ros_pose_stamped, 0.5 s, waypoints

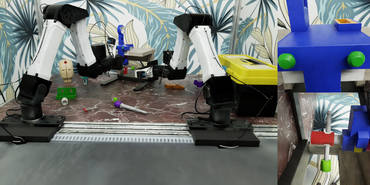R 469 -37 91, 56 82 -9, 6 7 100, 12. L 458 63 149, 91 -42 4, -42 -91 0, 26. Camera -658 -73 354, 95 4 -32, 4 -100 0
right_pose: {position: {x: 0.4690, y: -0.0368, z: 0.0914}, orientation: {x: 0.221, y: 0.704, z: 0.646, w: 0.197}}
right_gripper: {position: 0.0116}
left_pose: {position: {x: 0.4578, y: 0.0628, z: 0.1487}, orientation: {x: 0.677, y: -0.148, z: 0.704, w: 0.154}}
left_gripper: {position: 0.0260}

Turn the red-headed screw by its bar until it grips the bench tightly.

right_pose: {position: {x: 0.4734, y: -0.0345, z: 0.0920}, orientation: {x: 0.217, y: 0.705, z: 0.645, w: 0.198}}
right_gripper: {position: 0.0109}
left_pose: {position: {x: 0.4599, y: 0.0617, z: 0.1477}, orientation: {x: 0.679, y: -0.149, z: 0.702, w: 0.154}}
left_gripper: {position: 0.0000}
